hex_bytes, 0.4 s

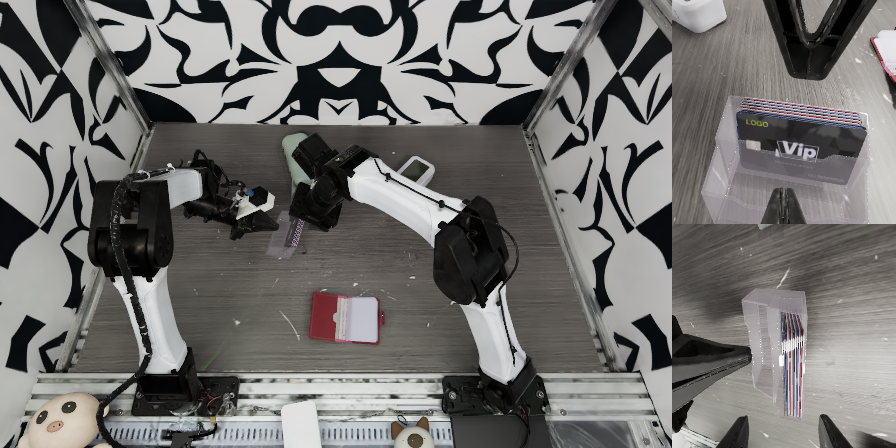R -68 725 440, -42 90 8, 88 43 -20, 41. L -143 779 457, 86 51 -4, -4 -1 -100, 0. Camera 839, 1 86 51, 100 -1 0

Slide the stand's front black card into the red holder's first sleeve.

80481C83E8008008008F974A7FE8387FA8027F8FFF
